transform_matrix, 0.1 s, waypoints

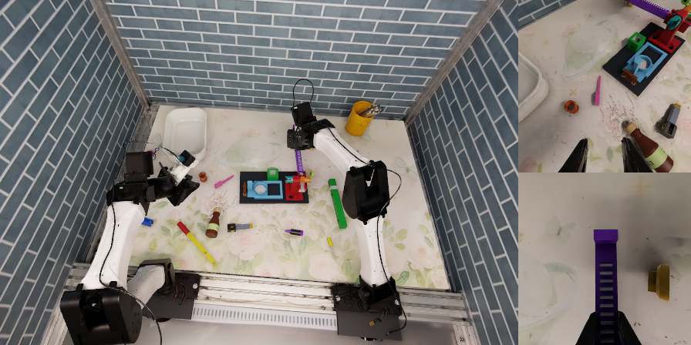R 533 -85 80, 49 8 -87, 10 -99 -3, 18. L 270 250 183, 55 -49 -68, -67 -74 0, 33. Camera -107 35 911, 51 2 -86, 7 -100 2
right matrix: 0.863 0.102 0.494 0.533 0.074 -0.994 0.076 -0.085 0.499 -0.029 -0.866 0.080; gripper: 0.018
left matrix: 0.502 -0.667 0.550 0.270 -0.452 -0.745 -0.491 0.250 0.737 -0.002 -0.676 0.183; gripper: 0.033

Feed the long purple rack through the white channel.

right matrix: 0.860 0.095 0.502 0.521 0.070 -0.995 0.067 -0.089 0.506 -0.023 -0.862 0.082; gripper: 0.004
left matrix: 0.498 -0.671 0.549 0.270 -0.455 -0.741 -0.493 0.250 0.738 -0.005 -0.675 0.183
